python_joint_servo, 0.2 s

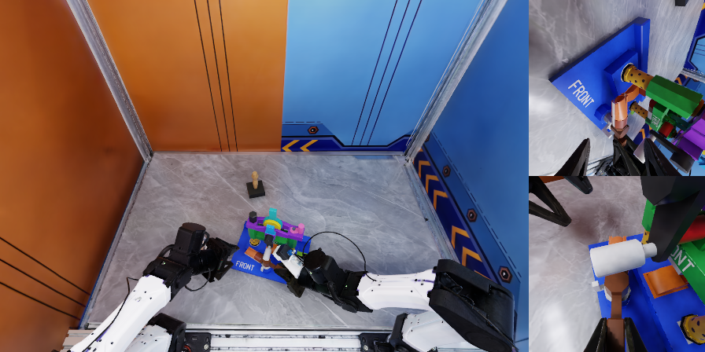R joints 59 83 25 25 0 1, 193 12 72, 44 71 -54, 85 -53 0, 14. L joints -19 52 27 -24 24 -81, 216 153 110, 44 -59 -68, 60 -37 71, 51. Camera -135 49 872, 66 1 -75, 1 -100 -1
right.servo_j([1.026, 1.448, 0.434, 0.440, -0.007, 0.016])
right.gripper.move(0.014)
left.servo_j([-0.330, 0.900, 0.479, -0.420, 0.422, -1.422])
left.gripper.move(0.051)

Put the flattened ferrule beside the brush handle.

right.gripper.move(0.011)
left.servo_j([-0.497, 0.965, 0.454, -0.230, 0.296, -1.590])
left.gripper.move(0.052)
